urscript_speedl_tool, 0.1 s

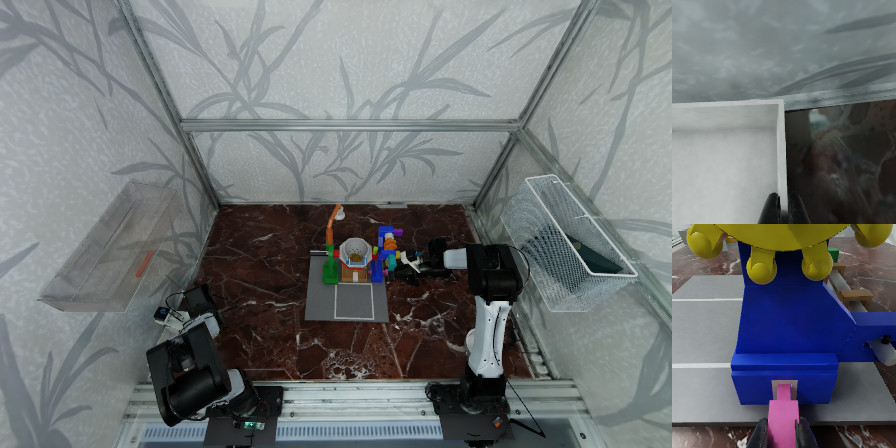R 199 866 497, -97 26 4, 5 0 100, 15. L -461 861 290, -71 70 8, 13 1 99, 4. Camera 894, 0 77 64, 100 0 0

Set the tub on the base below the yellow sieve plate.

speedl(in_tool([-0.002, 0.001, -0.003, 0.00, 0.00, 0.00]), a=5) # right
rq_move(255) # right
speedl(in_tool([-0.001, 0.003, 0.001, 0.00, 0.00, 0.00]), a=5) # left
rq_move(255) # left
